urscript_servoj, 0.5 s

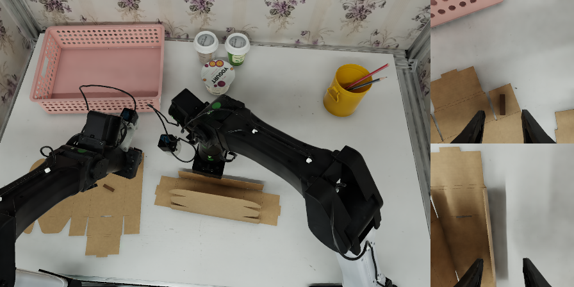R joints 45 122 101 -65 1 -31, 297 7 79, 8 6 -100, 97 -22 6, 41. L joints -16 89 45 -17 2 3, 332 204 47, 45 -16 -88, -33 -94 0, 39. Camera -24 -2 842, 44 0 -90, -1 -100 0
servoj([0.7850, 2.1343, 1.7681, -1.1258, 0.0113, -0.5445]) # right
rq_move(134) # right
servoj([-0.2831, 1.5564, 0.7816, -0.2999, 0.0380, 0.0600]) # left
rq_move(140) # left

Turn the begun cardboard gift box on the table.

servoj([0.7900, 2.1472, 1.7965, -1.2499, -0.0016, -0.5785]) # right
rq_move(168) # right
servoj([-0.2831, 1.5564, 0.7820, -0.3028, 0.0400, 0.0587]) # left
rq_move(174) # left
